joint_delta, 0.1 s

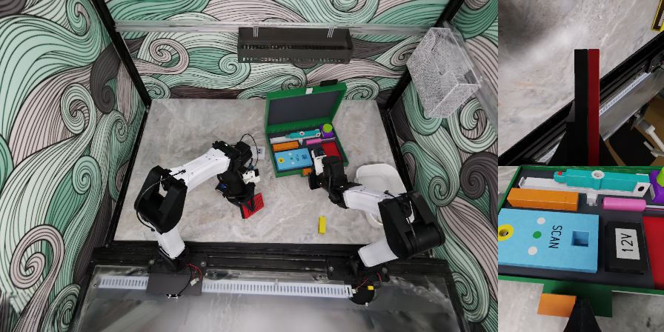R joints 21 87 32 13 3 3, 353 -179 53, 71 21 -67, 29 -96 0, 0. L joints -34 100 71 -70 36 -9, 172 65 106, -43 -42 -80, -25 -79 55, 18. Camera -159 45 956, 50 3 -86, 3 -100 -1

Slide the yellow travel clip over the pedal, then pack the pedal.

R483434514413484483500 L500500500500500500482
